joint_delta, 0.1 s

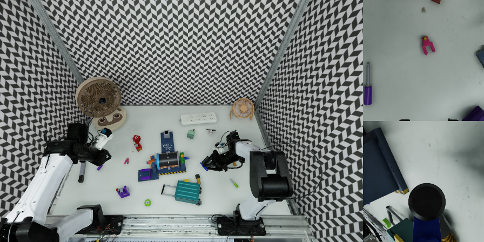R joints 0 95 48 -43 -47 14, 255 -179 65, -1 72 -69, -24 -67 -70, 23. L joints 4 63 57 -61 11 27, 245 292 186, 39 -17 -91, -41 -91 -1, 26. Camera -114 -60 871, 64 1 -77, 1 -100 -1

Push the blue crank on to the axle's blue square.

R510522533506478654486 L500500500500500500499
